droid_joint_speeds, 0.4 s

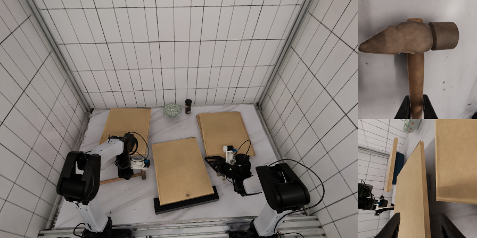R joints 10 100 21 55 -40 55, 333 -141 72, 58 74 -33, 7 -45 -89, 55. L joints -10 104 63 -59 -2 62, 262 263 33, -16 5 -99, -94 -30 13, 15. Camera -113 1 919, 65 1 -76, 2 -100 0

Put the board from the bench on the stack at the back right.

[0.00, 0.00, 0.00, 0.00, 0.00, 0.00, 0.40, -0.01, 0.03, -0.06, 0.11, -0.01, -0.01, 1.00]
